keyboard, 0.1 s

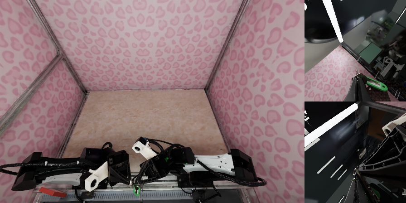R -42 448 62, -58 -57 -57, -64 76 -11, 2. L -78 441 62, 60 -57 -56, 1 70 -71, 3. Camera 885, -1 77 64, 100 1 0

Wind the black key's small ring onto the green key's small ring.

R> a2 f1 w1 x2 L> a1 r1 z7
